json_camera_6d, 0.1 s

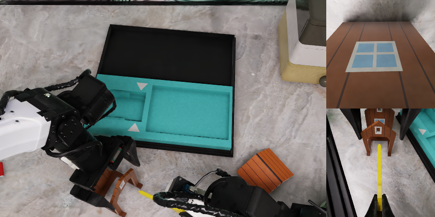R 43 189 620, -62 9 78, 43 -79 44, 6. L -80 147 673, 49 62 61, 46 -78 43, 92. Camera 731, -1 -50 -87
{"right": {"position": [0.043, 0.189, 0.620], "rotation": [-0.650, -0.611, -0.451, 0.433, -0.786, 0.441], "gripper": 0.006}, "left": {"position": [-0.080, 0.147, 0.673], "rotation": [-0.744, -0.068, 0.664, 0.456, -0.778, 0.431], "gripper": 0.092}}

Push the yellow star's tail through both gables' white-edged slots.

{"right": {"position": [0.043, 0.189, 0.621], "rotation": [-0.651, -0.611, -0.451, 0.433, -0.786, 0.441], "gripper": 0.000}, "left": {"position": [-0.081, 0.152, 0.674], "rotation": [-0.735, -0.057, 0.676, 0.461, -0.773, 0.436], "gripper": 0.092}}
